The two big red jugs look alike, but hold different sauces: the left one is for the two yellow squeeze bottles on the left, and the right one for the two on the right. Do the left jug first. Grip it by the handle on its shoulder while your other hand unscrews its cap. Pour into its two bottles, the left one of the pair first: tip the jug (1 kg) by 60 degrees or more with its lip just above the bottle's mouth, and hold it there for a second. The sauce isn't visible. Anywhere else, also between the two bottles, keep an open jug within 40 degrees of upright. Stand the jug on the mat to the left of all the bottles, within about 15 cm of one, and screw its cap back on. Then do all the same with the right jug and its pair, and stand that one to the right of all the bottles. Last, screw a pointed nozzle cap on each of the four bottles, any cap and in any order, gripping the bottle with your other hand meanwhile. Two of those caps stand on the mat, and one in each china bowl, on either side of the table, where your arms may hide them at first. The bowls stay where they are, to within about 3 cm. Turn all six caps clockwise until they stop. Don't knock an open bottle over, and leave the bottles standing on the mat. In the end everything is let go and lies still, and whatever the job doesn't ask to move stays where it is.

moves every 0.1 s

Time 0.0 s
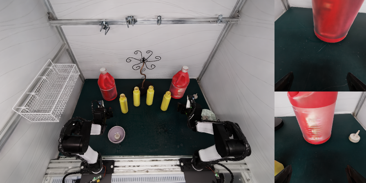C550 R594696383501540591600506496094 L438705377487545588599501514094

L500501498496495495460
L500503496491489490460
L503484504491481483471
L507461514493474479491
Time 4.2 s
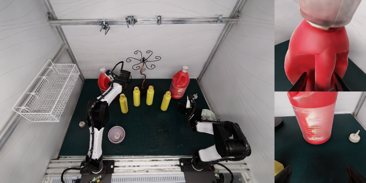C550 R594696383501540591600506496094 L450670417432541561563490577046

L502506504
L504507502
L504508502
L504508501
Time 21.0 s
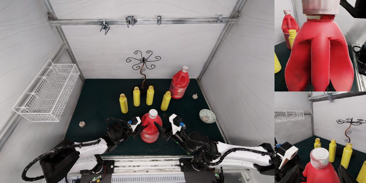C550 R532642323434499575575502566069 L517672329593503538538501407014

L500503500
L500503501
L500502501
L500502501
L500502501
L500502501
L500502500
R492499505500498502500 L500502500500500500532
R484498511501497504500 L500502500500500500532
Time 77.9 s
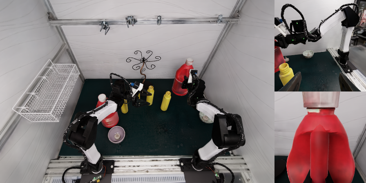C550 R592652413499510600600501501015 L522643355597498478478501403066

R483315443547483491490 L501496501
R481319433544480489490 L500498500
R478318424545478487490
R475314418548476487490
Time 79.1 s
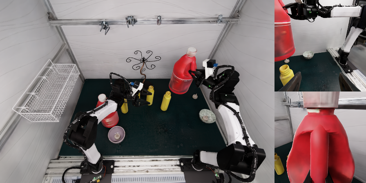C550 R578613382434502575575498566015 L522642356597498477477503403066

R461435415526464490490
R462443416524464491490
R464455417521464493490
R465468419518464494490
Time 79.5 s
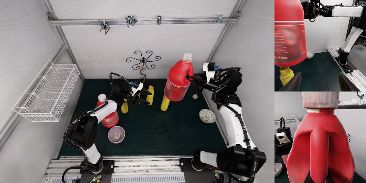C550 R570613369415502552552501585015 L522642356597498477477503403066

R468486424516466495490
R470502431514468496490
R473516445516474496490
R474522455519478496490
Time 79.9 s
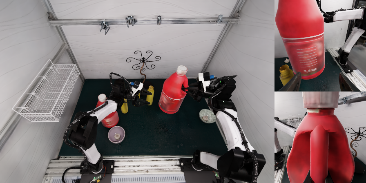C550 R563624357404502528529509595015 L522642356597498477477503403066

R476524463523482496490
R477524469526485496490
R476522472528484497490
R474522476529483498490
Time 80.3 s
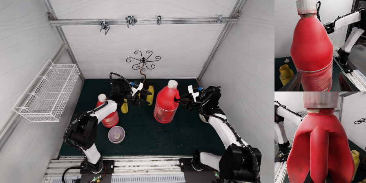C550 R556643353401503517517509598015 L522642356597498477477503403066

R471521482530481499490
R469521486530480500490
R469515491529483501490
R470508494529485502490
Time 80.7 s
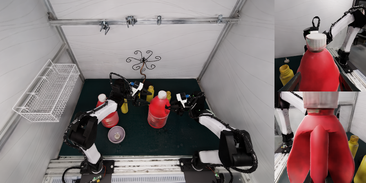C550 R545660352400504503503505600015 L522642356597498477477503403066

R481499494527488503490
R490494493525490504490
R497488490523492504490
R500486489522492504490
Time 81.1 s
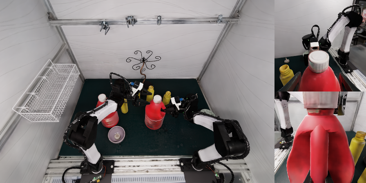C550 R541668353400505500500502600015 L522642356597498477477503403066

R500485489520492504490
R500486490518492504490
R500484490516493503490
R500481491516493503490
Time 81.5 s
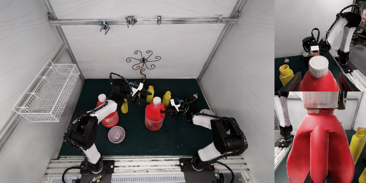C550 R541672353400505500501502600015 L522642356597498477477502403066

R500480492515494503490
R500482493513495503490
R500488494509497502490
R500493496506498501490
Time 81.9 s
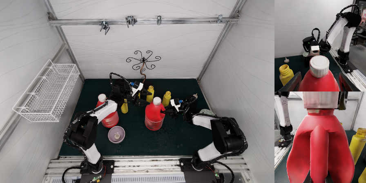C550 R541672353400505500500501600015 L522642355597498477477502403066

R500499497502499500490
R500505498499501499490
R500505498
R500505498
R501504497
R501504497
R501504497
R500505497
R500504497
R500504497
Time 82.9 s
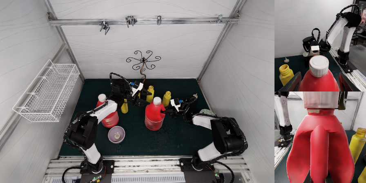C550 R541672353400505501501501600015 L522642355597498477477502403066

R501504497
R500504498
R500504498
R500504499
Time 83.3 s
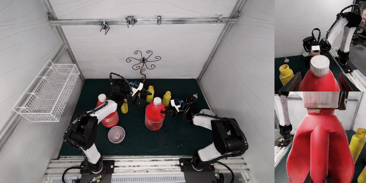C550 R542672352400505501501500600015 L522642355597498477477502403066

R500504499
R500504499
R500504499
R500504499
R500504499
R500504499
R499503499
R499503498 L510502500500499500500
R499503499 L519505500500498500500
R499503499 L526507498
R499503499 L526507499
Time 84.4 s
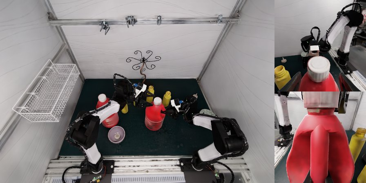C550 R542672352400505501501500600015 L528645354597499476476499403066

R499503499 L522504500502498499500
R499503499 L518501501503498498500
R499503499 L514498500504498498500
R499503499 L511495500504499498500
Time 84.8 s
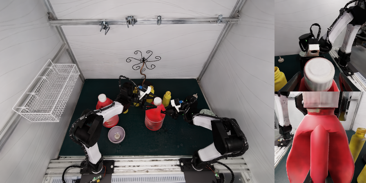C550 R542672352400505501501500600015 L533648353597499476476498403066

R499503499 L507493501504499497500
R499503499 L504493502504499497500
R499503499 L503492502504499497500
R499503499 L502492502504499498500
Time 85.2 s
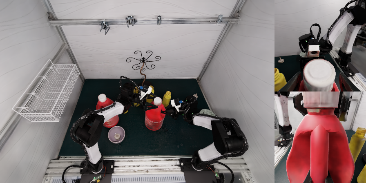C550 R542672352400505502502500600015 L534648353597499476476498403066

R499503499 L502493501504499498500
R499503499 L502493501504499498500
R499503498 L502493501503499498500
R499503498 L501493501503500498500
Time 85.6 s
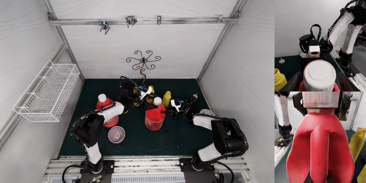C550 R542672352400505502502500600015 L534648353597499477477500403066

R499503498 L501494501
R499503498 L500495501
R499503498 L500497501
R499503498 L500498500
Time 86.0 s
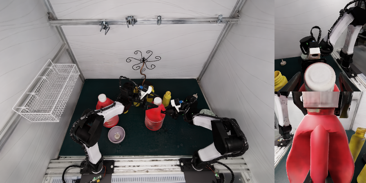C550 R542672352400505502502500600015 L534647353597498477477502403066

R499503498
R499503498
R499503498
R499502499 L500500502500499501475
R499501501499500500490 L500500503500498501475
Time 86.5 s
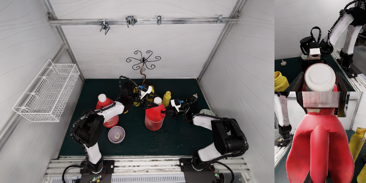C550 R542672353400505502502500600015 L534646353597498477477502403051

R499500503499504500490 L501501508499489500486
R499498504500508500490 L501501513499481500500
R499498504500514500490 L498501516499467500500
R499498502499519501490 L494500519500456500500
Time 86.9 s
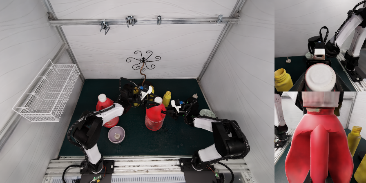C550 R542673352401506510510500599015 L535646354600498491491501400046

R498499502499521501490 L490500519500449500506
R498500503498522501490 L487501521500447500500
R498501504497522501490 L484501520500446500500
R498502504497523501490 L481501519500447500500
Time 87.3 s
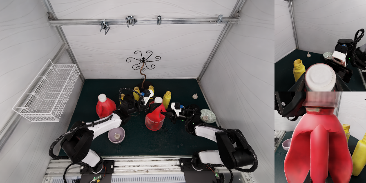C550 R542673351405506531531500595015 L535646355594497535535500406046

R498502502497522501490 L480500516500448500500
R499503501496521501490 L478499512500450501500
R498502500496518501490 L481498507500456501500
R497502497497515501490 L483498503500462501500
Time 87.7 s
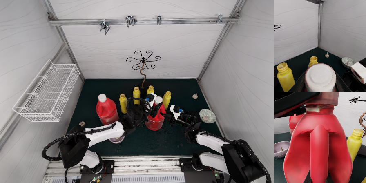C550 R542673350414506550550499587015 L535646355571498570571500429046

R495502496497509502490 L489498500500474501500
R495501495497504502490 L496496498500485501500
R496501498496501502490 L497495500500492502500
R496501498496500501490 L497495500499496503500
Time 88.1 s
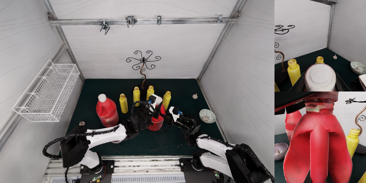C550 R541673349417505555555499583015 L534644354559498581581500441046

R496501498496499501490 L498490500499498503500
R496501497497498501490 L498484499
R496501497497497501490 L498480498501499501500
R496501497498497501490 L497477497502500499500
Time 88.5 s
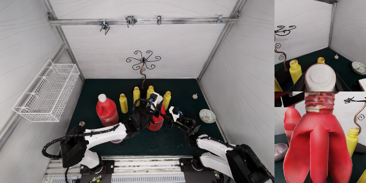C550 R541673349418505556557500582015 L535641354557500582582501443046

R496501497498497501490 L496482497
R496501497498497501490 L496487497
R496500497498498501490 L496491496
R497499497498498501490 L496491496
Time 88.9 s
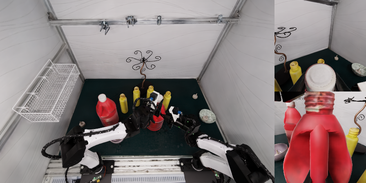C550 R541673349418505556556500583015 L535640355557499582582500443046

R497499497498498501490 L496490496
R497501498498498501490 L496490497
R497501498 L497492497
R498500498 L499497499
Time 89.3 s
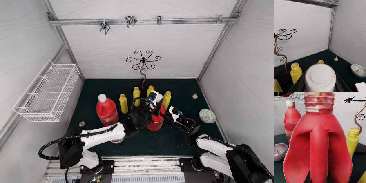C550 R541673349418505556556500583015 L534637354558497582582500442046

R498498498
R498499498 L501502500
R498499498 L501502500
R498499498
R499499498
hold
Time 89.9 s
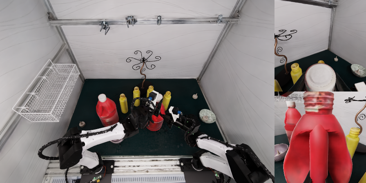C550 R540673349417505556556501583015 L534637354558497582582501442046

hold
hold
hold
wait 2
R499482500507499503490 L494503494498502500500
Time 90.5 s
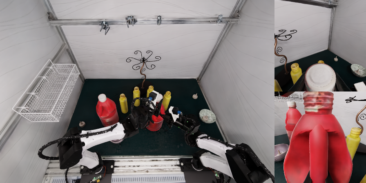C550 R540673348417505555555501583014 L534637353558497581582501442046

R499463500515499506490 L488504487497504501500
R500444499522499509490 L465504480497503501500
R501426498529500512490 L443503476
R503415500531502513490 L431504485499496500500
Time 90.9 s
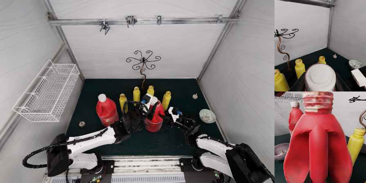C550 R539673347415505552552502585014 L523636347560498580580501440046

R506405502532504514490 L429506497500491500500
R509388507529510515490 L447511506499490501500
R512372512527516517490 L464518507498493503500
R513360521525526521490 L483518505497496504500
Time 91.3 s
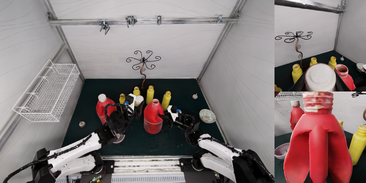C550 R537670346415513551552509585014 L506633347553494585585499447046

R516350529526534525490 L492517504497498503500
R517350535526539526490 L496513502498499503500
R521351537525542527490 L497512502
R523359539523544527490 L497512502
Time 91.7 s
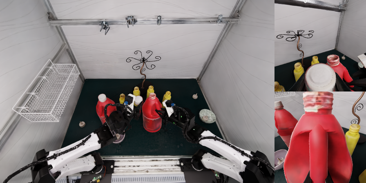C550 R533664351429525566570513571014 L505635348552495585585500448046

R524367540521544527490 L497512502
R524378541518545525490 L497510501
R523385541516544523490 L498505501
R522393542515543520490
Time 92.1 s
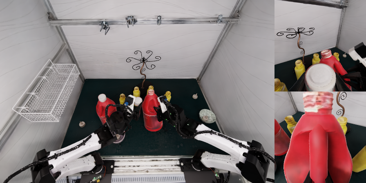C550 R532666356452543577587510548014 L505638348552498586586501448046

R520401543515541518490
R518411546513536514490
R516422549510532511490
R512427548506523508490
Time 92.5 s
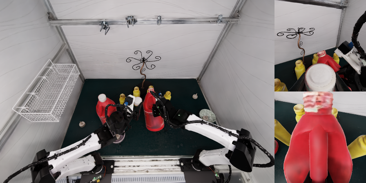C550 R532668361472558577595505531014 L505637348552498586586501448046

R509434546502516506490
R511439538498511504490
R510444529495508502490
R508443521495506502490
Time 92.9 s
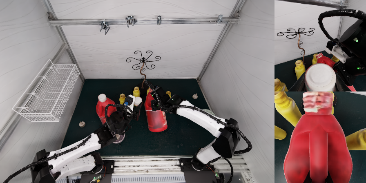C550 R533671366486582556598502522014 L505637348552497586586501448046

R507443517494504502490
R507444517495504502490
R509448517495503500490
R510451520500503500490
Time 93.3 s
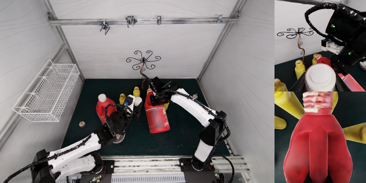C550 R533668365489593536598503521014 L505637348552497586586501448046

R510454520504503500490
R510455522509502502490
R509456523513502503490
R509459523515502503490
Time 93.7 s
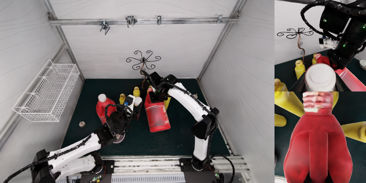C550 R533665367491596526598504519014 L505637348552497586586501448046

R509460523517502503490
R508461523518502503490
R508462524518502503490
R508468523516502502490
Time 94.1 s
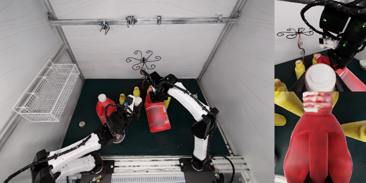C550 R533665366491596525598504519014 L505637348552497586586501448046

R508474523515502500490
R507476522514501500490
R507477520513501500490
R507476519513501500490
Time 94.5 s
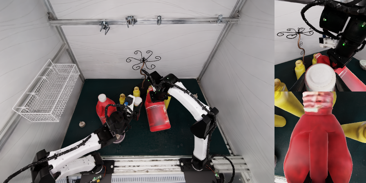C550 R533664367492596526598504518014 L505637348552497586586501448046

R507476518513501500490
R507480518511501499490
R508485518509501497490
R508485518509501497490
R508485517509501497490
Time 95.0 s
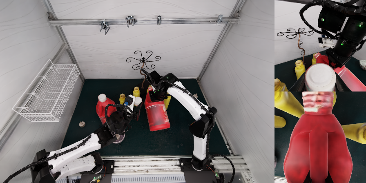C550 R533665368492596526598503518014 L505637348552498586586501448046

R509485514509501498490
R510484513509500498490
R510484513509500498490
R510484513509500498490
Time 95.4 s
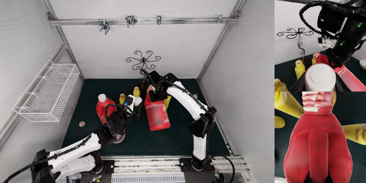C550 R533665369493596526598502518014 L505637348552498586586501448046

R508484512509500499490
R506484511508501499490
R503485509507500500490
R500487506506500501490
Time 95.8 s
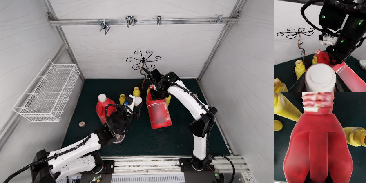C550 R535662371495595530598499518014 L505637348552498586586501448046

R499493503504500501490
R499496501
R498496501
R498497501
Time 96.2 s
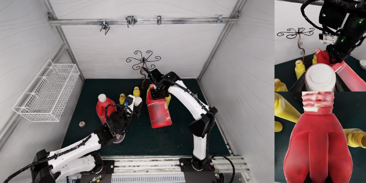C550 R535662371496595531598499518014 L505637348552498586586501448046

R498497500
R499497500
R500497499
R501498499
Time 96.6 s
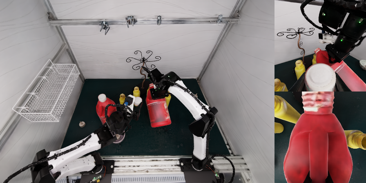C550 R535661372495594532598499518014 L505637348552498586586501448046

R501498498
R501499498
hold
hold
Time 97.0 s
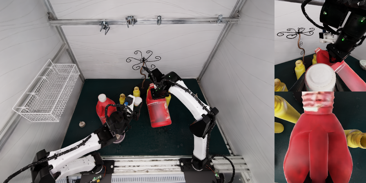C550 R535661372495594533598499518014 L505637348552498586586501448046

hold
hold
R501501500
R501502500
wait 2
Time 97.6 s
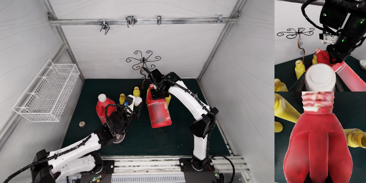C550 R535662371495595532598499518014 L505637348552498586586501448046

R498498502
R498497503501500502490
R495496507505500503490
R492495511509500504490
R489492515517501507490
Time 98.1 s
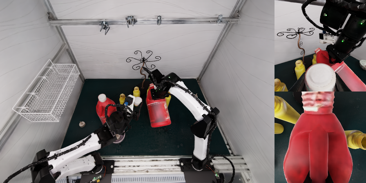C550 R535662372494594534598500518014 L505637348552497586586501448046

R489489520524502508490
R488484521530502510490
R485478525535503512490
R485471528540504514490
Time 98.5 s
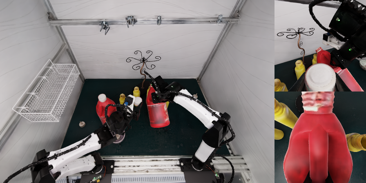C550 R536664371491585552598500518014 L505637348552497586586501448046

R485463530543506516490
R485457527544506517490
R485450524545506518490
R485440511542500521490
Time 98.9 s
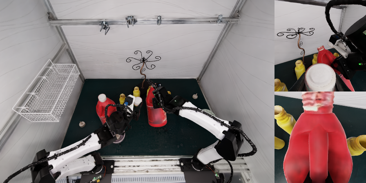C550 R536666369486569571598501518014 L505637348552497586586501448046

R485431499538494525490
R495426489533490524490
R504424484529487523490
R516431485526490520490
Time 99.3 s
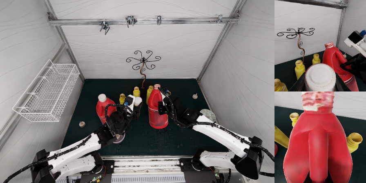C550 R541659359471554579595507530014 L505637348552497586586501448046

R524441486523493516490
R533453494521500512490
R539461498519504508490
R538476508514508503490
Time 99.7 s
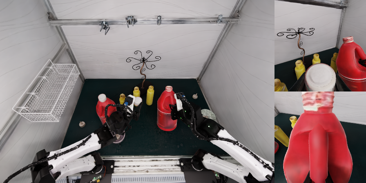C550 R557655351471546584595508529014 L505637348552497586586501448046

R536488517510510500490
R518498528499507498490
R503505535490503497490
R490504533482499497490
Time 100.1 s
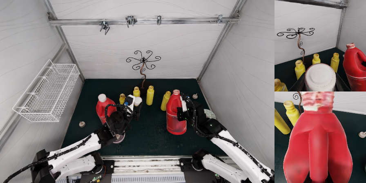C550 R569666353486563577598499518014 L505637348552497586586501448046

R484497529479496498490
R484486520480496499490
R487485514479497499490
R491487508477498497490
